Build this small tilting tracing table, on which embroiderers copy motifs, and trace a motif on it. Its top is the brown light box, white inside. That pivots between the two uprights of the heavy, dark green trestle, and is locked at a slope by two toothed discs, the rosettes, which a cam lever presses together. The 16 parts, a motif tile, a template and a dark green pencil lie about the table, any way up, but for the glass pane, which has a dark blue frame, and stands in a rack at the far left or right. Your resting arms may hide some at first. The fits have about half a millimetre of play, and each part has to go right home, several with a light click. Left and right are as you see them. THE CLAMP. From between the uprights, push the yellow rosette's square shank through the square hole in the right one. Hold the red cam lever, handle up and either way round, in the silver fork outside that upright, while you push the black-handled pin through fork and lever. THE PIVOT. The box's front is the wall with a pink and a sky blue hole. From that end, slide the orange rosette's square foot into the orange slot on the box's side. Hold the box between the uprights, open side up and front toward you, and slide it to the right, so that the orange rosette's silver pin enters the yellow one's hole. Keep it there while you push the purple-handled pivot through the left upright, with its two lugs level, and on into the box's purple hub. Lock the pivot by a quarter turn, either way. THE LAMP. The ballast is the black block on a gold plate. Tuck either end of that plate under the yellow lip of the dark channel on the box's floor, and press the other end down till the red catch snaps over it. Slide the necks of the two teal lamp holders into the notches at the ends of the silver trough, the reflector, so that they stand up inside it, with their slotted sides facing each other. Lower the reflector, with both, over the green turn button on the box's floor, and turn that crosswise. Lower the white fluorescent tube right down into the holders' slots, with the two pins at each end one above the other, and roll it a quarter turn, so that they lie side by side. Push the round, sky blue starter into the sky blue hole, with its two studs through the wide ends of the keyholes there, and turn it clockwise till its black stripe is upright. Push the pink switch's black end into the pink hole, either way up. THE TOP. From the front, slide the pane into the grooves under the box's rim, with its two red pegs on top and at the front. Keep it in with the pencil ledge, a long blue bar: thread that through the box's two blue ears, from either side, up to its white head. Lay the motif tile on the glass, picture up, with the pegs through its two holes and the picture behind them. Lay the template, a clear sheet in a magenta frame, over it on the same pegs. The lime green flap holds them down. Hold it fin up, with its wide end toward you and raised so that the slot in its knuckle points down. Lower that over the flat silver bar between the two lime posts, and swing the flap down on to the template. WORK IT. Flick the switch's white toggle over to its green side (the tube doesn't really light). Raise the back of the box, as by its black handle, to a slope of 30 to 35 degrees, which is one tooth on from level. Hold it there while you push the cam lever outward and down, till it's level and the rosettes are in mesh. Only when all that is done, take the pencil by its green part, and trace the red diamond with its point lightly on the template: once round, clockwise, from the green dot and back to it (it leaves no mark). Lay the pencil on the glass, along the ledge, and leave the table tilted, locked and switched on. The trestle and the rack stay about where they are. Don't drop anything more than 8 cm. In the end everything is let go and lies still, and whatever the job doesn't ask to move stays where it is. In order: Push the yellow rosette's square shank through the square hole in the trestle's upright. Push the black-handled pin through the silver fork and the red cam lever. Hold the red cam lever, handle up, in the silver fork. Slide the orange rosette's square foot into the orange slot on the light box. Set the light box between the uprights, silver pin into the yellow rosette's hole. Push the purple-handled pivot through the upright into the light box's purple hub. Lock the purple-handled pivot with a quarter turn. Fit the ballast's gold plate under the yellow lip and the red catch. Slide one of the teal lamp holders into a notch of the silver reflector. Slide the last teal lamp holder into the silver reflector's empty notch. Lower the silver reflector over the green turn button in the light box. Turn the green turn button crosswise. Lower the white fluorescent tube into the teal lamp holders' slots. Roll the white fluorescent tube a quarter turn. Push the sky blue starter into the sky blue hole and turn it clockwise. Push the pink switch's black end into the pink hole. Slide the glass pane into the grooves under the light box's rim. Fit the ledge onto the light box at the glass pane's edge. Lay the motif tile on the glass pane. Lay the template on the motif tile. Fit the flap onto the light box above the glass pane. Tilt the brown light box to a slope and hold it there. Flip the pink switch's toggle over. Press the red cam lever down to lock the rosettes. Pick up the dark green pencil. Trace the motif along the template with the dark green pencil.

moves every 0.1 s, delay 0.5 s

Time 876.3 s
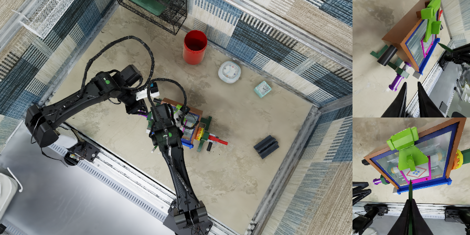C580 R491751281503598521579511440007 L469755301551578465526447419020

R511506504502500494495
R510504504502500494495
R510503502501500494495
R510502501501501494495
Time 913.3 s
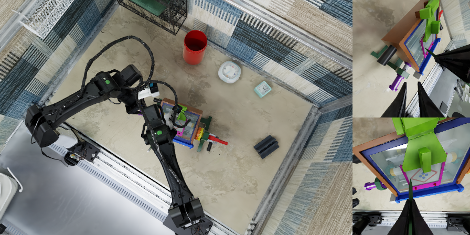C580 R487759283509597522581506442007 L469755301552579466526447419021

R512496501
R512496501
R511497501
R510497500
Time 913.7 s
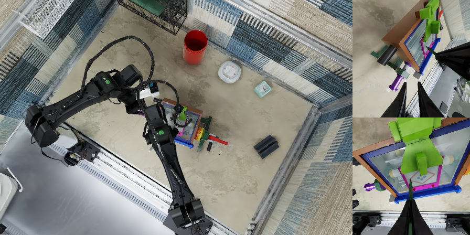C580 R488758284509597523581506442007 L469755301552579466526447419021

R509497500
R509497500
R508497500
R506498500
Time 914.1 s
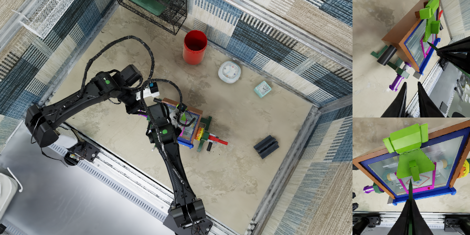C580 R491757285509597523581506442007 L469755301552579466526447419021

R505498499
R503499499
R503499499
R503499499
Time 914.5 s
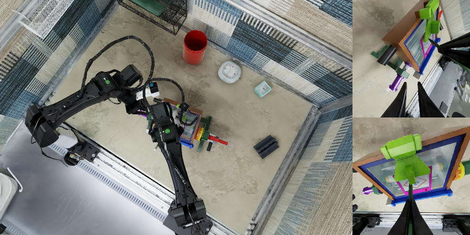C580 R493757285510597522581505442007 L469755301552579466526447419021

R503499499
hold
R497501498
R493502498498498502495
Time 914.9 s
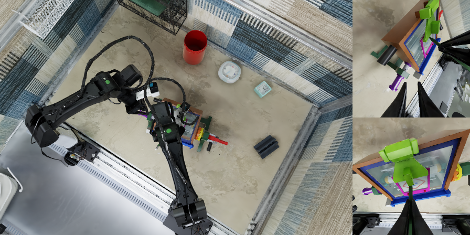C580 R494756285510597522581505442007 L469755301552579466526447419021

R493503498
R494503499
R496503499
R497503499
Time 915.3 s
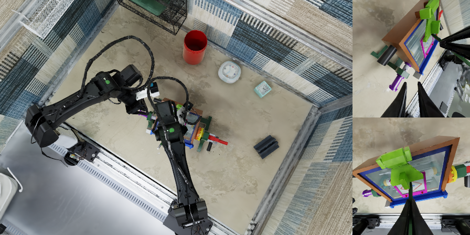C580 R497755286510597523581505441007 L469755301552579466526447419021

R498501500
R498501500
hold
hold
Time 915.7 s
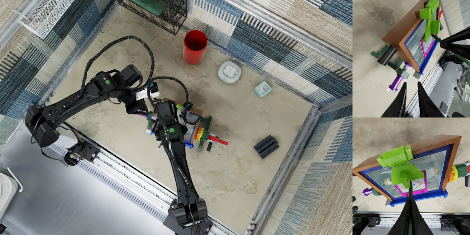C580 R496756285509597522581506441007 L469755301552579466526447419021

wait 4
R499500499
R498498498
R498497497
R499495497
R500493497
R501492497
R502493497
R502494498
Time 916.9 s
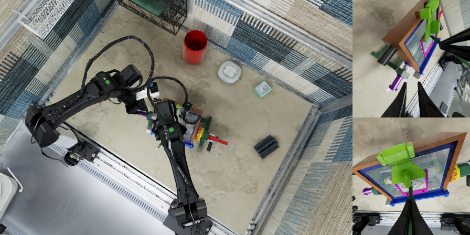C580 R495756285508597521581506442007 L469755301552579466526447419021

R503494499
R503494499
R503495499
R503495499
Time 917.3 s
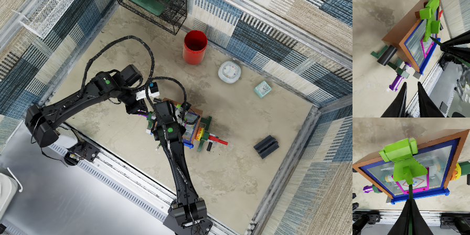C580 R494755284508598520582506443007 L469755301552579466526447419021

R502495499
R502495499
R502496500
R502496500
